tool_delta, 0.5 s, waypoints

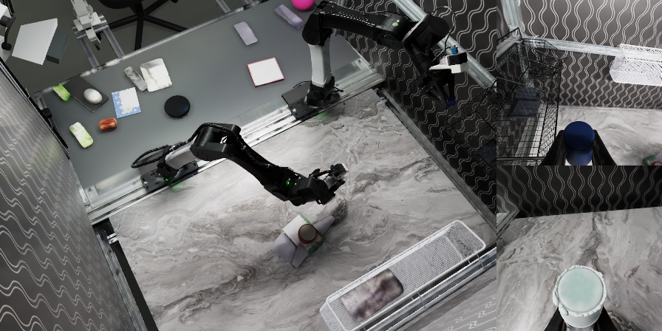R 288 1281 602, 80 37 47, 48 8 -87, 24. L 525 959 681, 40 24 -89, -88 -16 -44, 23. Camera 1390, 0 89 46, 100 0 0

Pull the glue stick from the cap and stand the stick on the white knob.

R477515524490507500476 L529441539524498505489
